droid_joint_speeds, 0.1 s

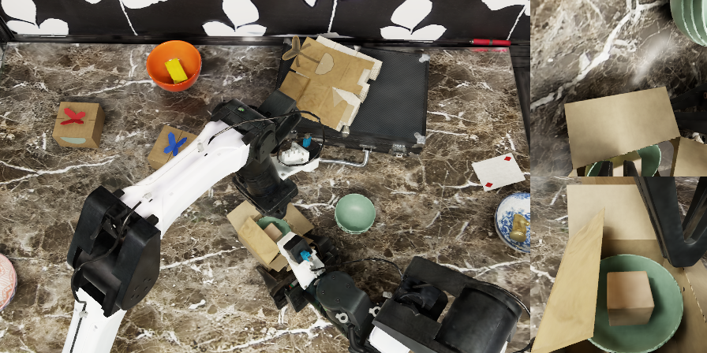R joints 54 112 18 72 11 5, 249 -15 23, 69 62 -37, 66 -75 0, 92. L joints -37 130 112 -72 20 11, 316 -7 67, -22 -28 -94, -71 -62 35, 8. Camera -1 -3 939, 40 2 -92, 1 -100 -2

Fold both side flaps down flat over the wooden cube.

[0.01, -0.14, 0.02, -0.12, 0.01, 0.00, 0.00, 0.00, 0.00, 0.01, -0.02, 0.05, 0.00, 0.92]
